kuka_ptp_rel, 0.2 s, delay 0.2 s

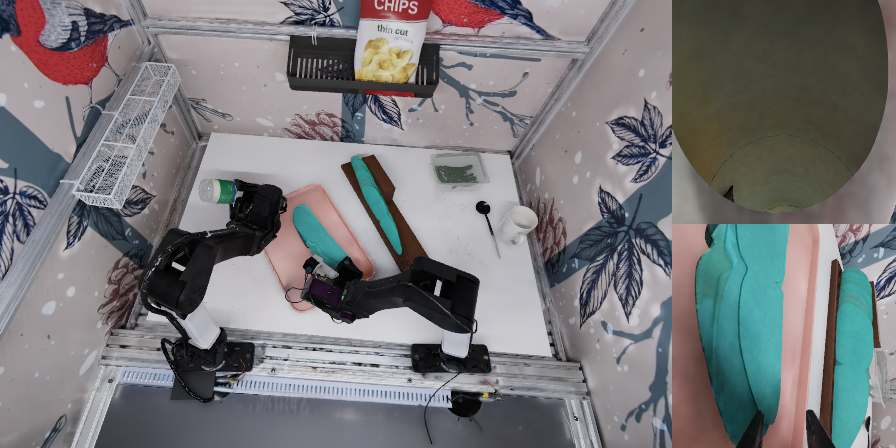R joints 70 107 49 -9 59 -3, 248 -33 44, 86 -9 -50, 41 -45 79, 24. L joints -23 98 46 23 -61 101, 418 279 152, 74 63 -23, -54 34 -77, 62. Camera -151 11 969, 50 -2 -87, 0 -100 2

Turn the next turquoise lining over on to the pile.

R: PTP_REL {A1 -3.22, A2 -6.39, A3 -3.46, A4 0.58, A5 -10.38, A6 2.55}
R: GRIP(24.8)
L: PTP_REL {A1 -2.75, A2 0.01, A3 0.01, A4 0.01, A5 0.11, A6 -0.06}
L: GRIP(21.6)
